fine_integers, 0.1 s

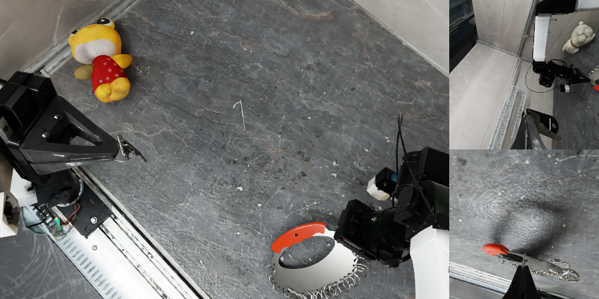R 305 -140 99, -20 12 -97, 26 -95 -17, 1. L 128 148 407, 50 -86 4, -29 -21 -93, 2. Camera 145 -2 750, 19 18 -97, 70 -71 0
30450,-14034,9926,-29570,-4145,2716,119,12811,14828,40730,-9013,18942,-21749,200

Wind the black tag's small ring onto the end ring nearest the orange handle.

30318,-14409,7417,-29643,-3014,4797,0,12828,14840,40732,-9023,18938,-21751,0
